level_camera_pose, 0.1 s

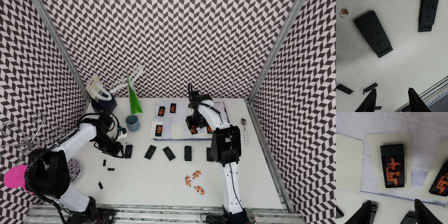R 141 806 549, -2 100 6, 97 0 23, 58. L -264 793 379, 30 95 -9, 86 -31 -41, 47. Camera 881, -1 77 64, 100 2 0
R535702387498600506597500523058 L434698345530595491586469459047

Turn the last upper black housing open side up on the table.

R531700377499600506599500514062 L439694348548587488580451465065
